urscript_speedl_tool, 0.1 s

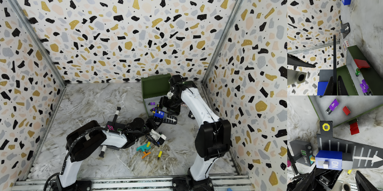R 118 695 462, -34 94 9, 91 35 -19, 69. L 102 754 434, 83 18 53, -23 97 3, 5. Camera 884, 0 77 64, 100 0 0

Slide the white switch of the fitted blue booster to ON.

speedl(in_tool([-0.009, -0.001, 0.006, -0.01, -0.02, 0.01]), a=5) # right
rq_move(65) # right
speedl(in_tool([-0.023, 0.005, -0.066, -0.29, -0.19, -0.68]), a=5) # left
rq_move(255) # left
